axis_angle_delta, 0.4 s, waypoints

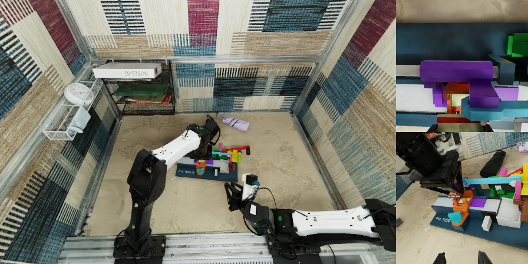R 181 -57 168, 87 43 -26, 30 -86 -42, 29. L 354 56 103, 22 0 -98, -12 -99 -2, 35. Camera -109 69 863, 63 0 -78, -2 -100 -1

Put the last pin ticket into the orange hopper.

right position: 0.0 0.1 0.0; rotation: -0.61 -0.22 -0.76 0.4; gripper: 2.9
left position: 0.6 -0.5 -1.2; rotation: -0.91 0.35 -0.22 1.5; gripper: 3.2
